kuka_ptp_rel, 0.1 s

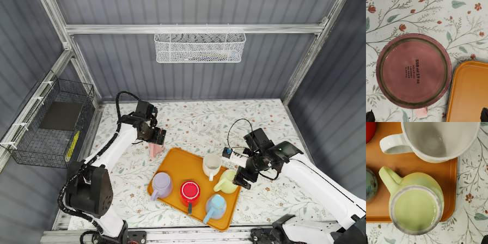R joints 26 70 58 -60 -10 -36, 216 -166 148, 19 30 -94, 89 -46 4, 97. L joints -16 96 80 -48 1 -1, 388 193 151, 41 -14 -90, -27 -96 2, 97. Camera -118 60 882, 63 -1 -78, -2 -100 -1

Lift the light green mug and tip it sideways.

R: PTP_REL {A1 -0.23, A2 0.10, A3 -0.17, A4 0.09, A5 -0.08, A6 -0.75}
R: GRIP(97.3)
L: PTP_REL {A1 -0.16, A2 -0.19, A3 0.34, A4 -0.42, A5 -0.03, A6 0.06}
L: GRIP(97.4)
